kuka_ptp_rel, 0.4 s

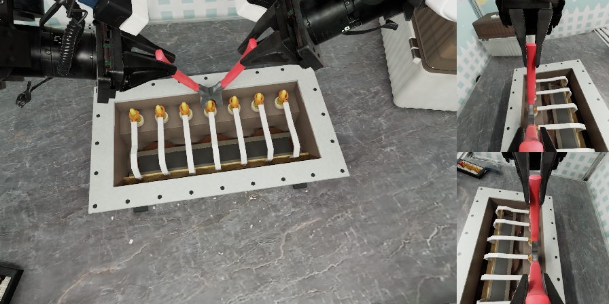R joints 19 114 109 -56 -49 -68, 401 -35 246, 6 81 -58, 98 7 19, 15. L joints -11 103 84 -31 63 60, 394 82 243, 13 -92 -37, -98 -6 -19, 15. Camera 102 23 565, 42 -5 -91, -9 -100 1

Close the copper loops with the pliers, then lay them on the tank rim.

R: PTP_REL {A1 2.19, A2 1.40, A3 4.06, A4 -1.58, A5 -0.21, A6 0.48}
R: GRIP(0.0)
L: PTP_REL {A1 -1.86, A2 0.28, A3 2.63, A4 -2.04, A5 -0.45, A6 0.42}
L: GRIP(0.0)
